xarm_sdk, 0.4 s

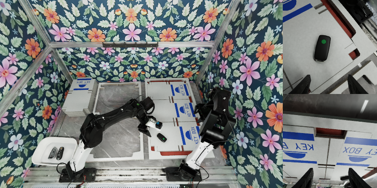R 309 -431 132, -1 29 -96, -99 -10 -2, 61. L 219 -130 122, -36 -49 -79, -83 56 3, 65. Camera -107 -62 916, 62 0 -79, -1 -100 0
right.set_servo_cartesian([309.5, -431.2, 132.4, -178.7, 16.8, -83.8])
right.set_gripper_position(553)
left.set_servo_cartesian([218.9, -129.9, 121.6, 177.8, -37.3, -122.6])
left.set_gripper_position(591)

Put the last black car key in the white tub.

right.set_servo_cartesian([309.4, -431.0, 132.6, -178.7, 16.8, -83.8])
right.set_gripper_position(548)
left.set_servo_cartesian([213.9, -155.5, 119.2, 177.8, -38.8, -129.6])
left.set_gripper_position(597)
